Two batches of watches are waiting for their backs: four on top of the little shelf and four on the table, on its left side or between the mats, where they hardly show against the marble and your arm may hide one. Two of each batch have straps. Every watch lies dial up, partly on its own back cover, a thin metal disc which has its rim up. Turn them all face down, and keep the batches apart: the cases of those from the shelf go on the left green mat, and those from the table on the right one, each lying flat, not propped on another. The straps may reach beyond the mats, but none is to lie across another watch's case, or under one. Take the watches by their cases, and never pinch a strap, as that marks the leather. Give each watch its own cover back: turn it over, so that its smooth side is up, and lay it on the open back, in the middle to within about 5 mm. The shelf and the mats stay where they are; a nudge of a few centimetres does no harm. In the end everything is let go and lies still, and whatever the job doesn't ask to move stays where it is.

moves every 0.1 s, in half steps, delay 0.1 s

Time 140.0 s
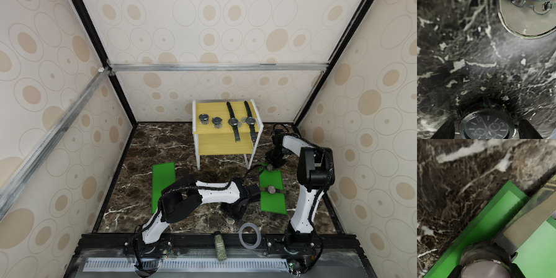C550 R590717376500600498553499415038 L528719311498600492584497445056

hold
hold
hold
hold
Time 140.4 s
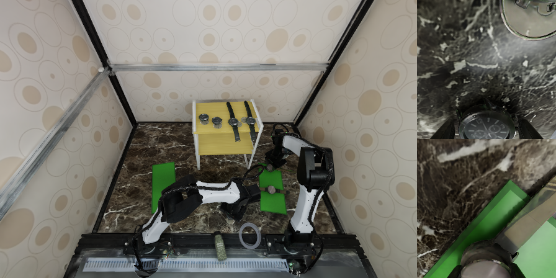C550 R590717376500600498553499415038 L528720311498600491584497446056

hold
hold
R500498500500500500514 L500498500500500500495
R500500500500500500511 L500498500500500500495
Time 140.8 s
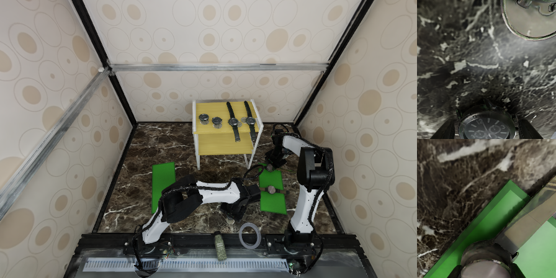C550 R590717376500600498553499415043 L528720311498600491584497446054

R500500500500500500506 L500498500500500500490
L500498500500500500490
L500498500500500500490
L500498500500500500490
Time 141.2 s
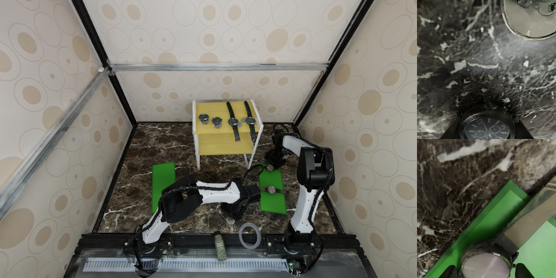C550 R590717376500600498553499415050 L528720311498600491584497446044

L500498500500500500495
L500498500500500500495
L500498500500500500495
L500500500500500500505
